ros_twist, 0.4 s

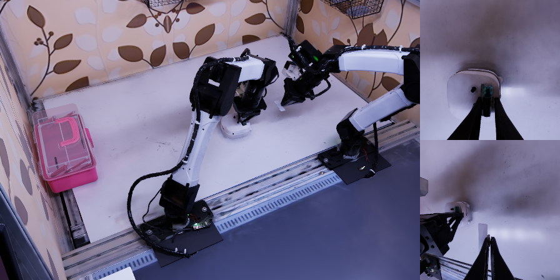R 217 -190 103, 40 29 -87, -16 -91 -38, 1. L 263 -60 50, 27 4 -96, -10 -99 -7, 18. Camera -621 516 950, 64 -33 -69, -45 -89 0

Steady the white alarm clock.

right_twist: {linear: {x: 0.000, y: 0.000, z: 0.000}, angular: {x: 0.00, y: 0.00, z: 0.00}}
right_gripper: {position: 0.000}
left_twist: {linear: {x: -0.003, y: 0.002, z: 0.035}, angular: {x: -0.01, y: 0.12, z: -0.01}}
left_gripper: {position: 0.018}
